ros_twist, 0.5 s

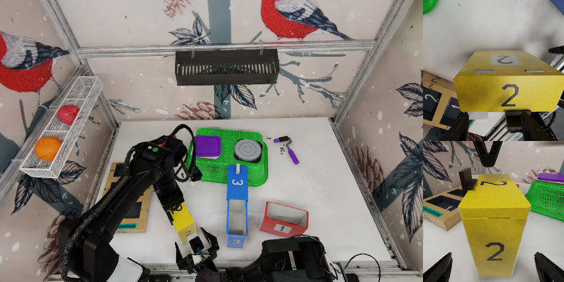R 130 139 89, 85 50 -15, 50 -86 -1, 90. L 223 198 181, -2 1 -100, -87 -50 1, 57. Camera -109 48 894, 63 2 -78, 0 -100 -3

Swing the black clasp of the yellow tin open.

right_twist: {linear: {x: 0.023, y: 0.019, z: -0.007}, angular: {x: 0.00, y: 0.00, z: -0.01}}
right_gripper: {position: 0.090}
left_twist: {linear: {x: 0.000, y: 0.002, z: -0.026}, angular: {x: 0.00, y: 0.00, z: 0.00}}
left_gripper: {position: 0.056}
